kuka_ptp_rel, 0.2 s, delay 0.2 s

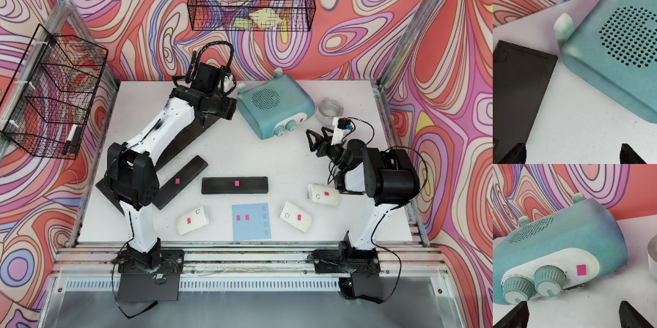R joints -3 109 28 72 -31 17, 423 -241 107, 88 46 -13, 39 -84 -37, 70. L joints -26 112 102 -41 1 -1, 471 81 192, 56 -27 -79, -42 -91 2, 69. Camera -142 -2 945, 46 1 -89, 0 -100 -1

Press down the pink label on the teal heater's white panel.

R: PTP_REL {A1 0.01, A2 0.01, A3 0.05, A4 0.03, A5 0.01, A6 -0.01}
R: GRIP(70.0)
L: PTP_REL {A1 0.08, A2 0.13, A3 0.14, A4 -0.25, A5 0.17, A6 -0.04}
L: GRIP(70.0)
